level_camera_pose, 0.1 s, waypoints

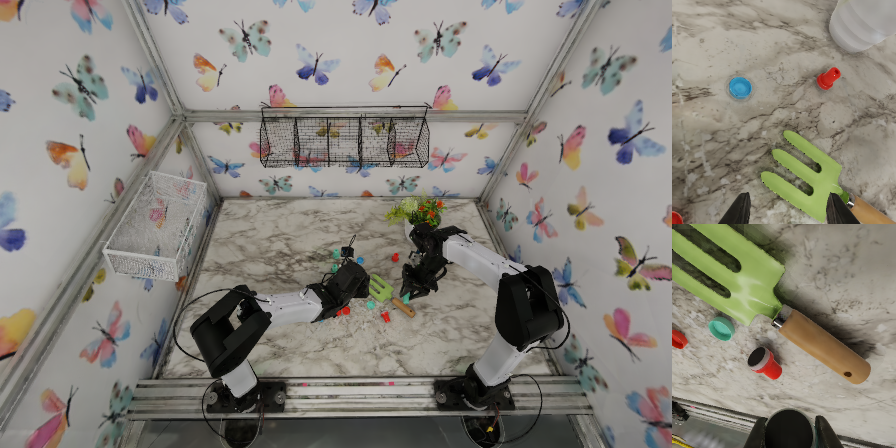R 222 794 382, -33 92 -20, 93 29 -21, 25. L 84 787 431, 45 61 65, 89 -40 -23, 46. Camera 887, 1 77 64, 100 -1 0
R555699346467592480593529479025 L521697358545561565589460477046

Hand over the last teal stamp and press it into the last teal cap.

R550695353448583479581539456014 L529690354545541579579441485047
